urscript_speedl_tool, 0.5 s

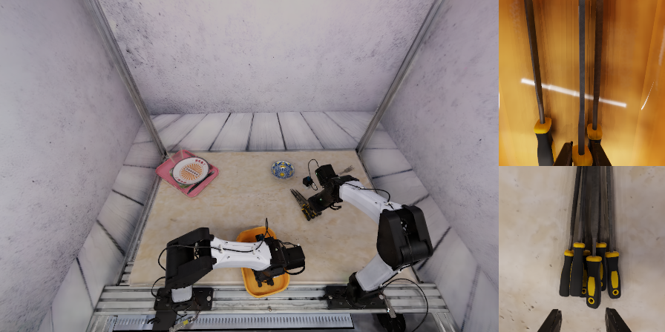R 273 807 465, -12 97 21, 88 0 48, 32. L 51 851 220, -4 99 13, 97 1 24, 13. Camera 888, -1 75 66, 100 1 0

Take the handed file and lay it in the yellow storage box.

speedl(in_tool([0.000, 0.001, 0.017, 0.00, 0.00, 0.02]), a=5) # right
rq_move(80) # right
speedl(in_tool([0.000, 0.000, -0.006, 0.00, -0.01, 0.00]), a=5) # left
rq_move(168) # left
